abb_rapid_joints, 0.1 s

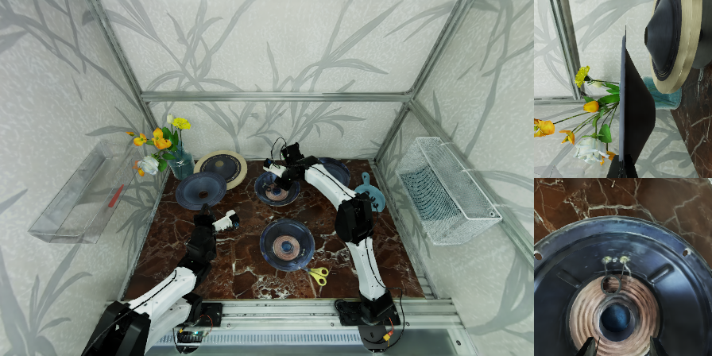R joints 28 135 125 -50 -12 -32, 495 -7 120, 35 41 -85, 87 -48 12, 39. L joints -22 56 13 39 -36 88, 316 272 195, 98 20 -6, -6 0 -100, 2. Camera -116 47 890, 64 0 -77, 0 -100 0
T_ROB_R: MoveAbsJ [27.9,134.8,125.3,-50.2,-11.6,-32.3], vmax, fine, tool0;
T_ROB_R: g_MoveTo 39.4;
T_ROB_L: MoveAbsJ [-21.7,55.9,13.1,39.0,-35.6,88.4], vmax, fine, tool0;
T_ROB_L: g_MoveTo 2.0;

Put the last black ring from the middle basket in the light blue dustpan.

T_ROB_R: MoveAbsJ [29.4,144.5,137.0,-55.4,-12.2,-32.7], vmax, fine, tool0;
T_ROB_R: g_MoveTo 40.4;
T_ROB_L: g_MoveTo 0.1;
